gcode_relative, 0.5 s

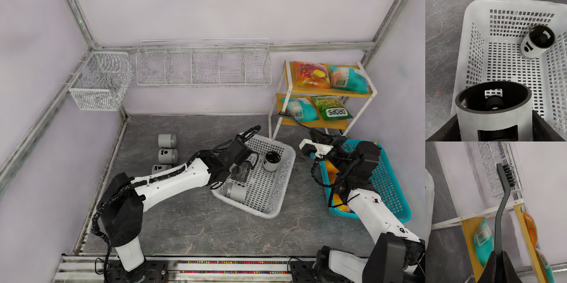R 383 -295 284, 92 40 -2, 16 -30 94, 8. L 316 -34 166, 55 -30 -78, -41 -91 6, 67. Camera -120 39 852, 63 2 -78, 1 -100 -2

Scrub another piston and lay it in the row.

T1 G91 G1 X-29.6 Y58.8 Z-24.0 A3.0 B2.9 C4.9 S0.0
T2 G91 G1 X6.9 Y56.2 Z39.1 A-0.4 B-11.2 C6.2 S49.8
